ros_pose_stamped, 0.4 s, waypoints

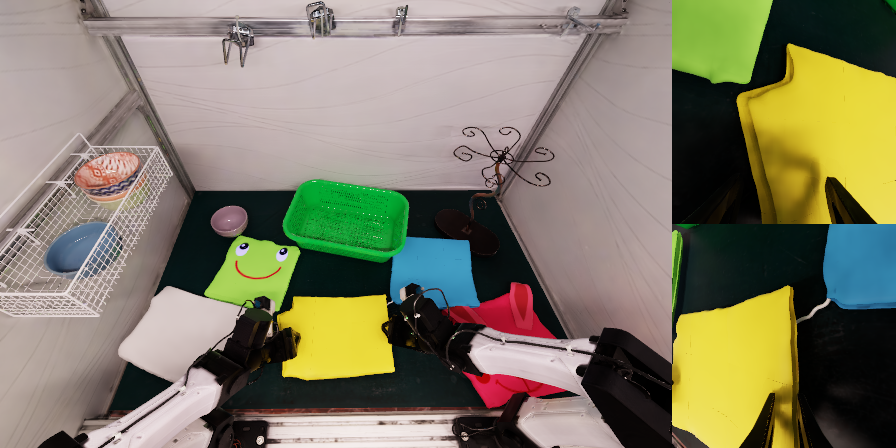R 229 -80 33, 45 43 -78, -2 -87 -49, 19. L 206 184 27, 51 -36 -78, -1 -91 41, 64. Camera -58 60 793, 64 -1 -77, -1 -100 0
right_pose: {position: {x: 0.2291, y: -0.0801, z: 0.0328}, orientation: {x: -0.942, y: 0.069, z: -0.220, w: 0.244}}
right_gripper: {position: 0.0192}
left_pose: {position: {x: 0.2062, y: 0.1841, z: 0.0274}, orientation: {x: 0.943, y: 0.051, z: 0.258, w: 0.204}}
left_gripper: {position: 0.0638}

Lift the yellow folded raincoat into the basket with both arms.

right_pose: {position: {x: 0.2274, y: -0.0862, z: 0.0487}, orientation: {x: -0.948, y: 0.067, z: -0.218, w: 0.223}}
right_gripper: {position: 0.0000}
left_pose: {position: {x: 0.2101, y: 0.1838, z: 0.0267}, orientation: {x: 0.943, y: 0.056, z: 0.260, w: 0.200}}
left_gripper: {position: 0.0000}
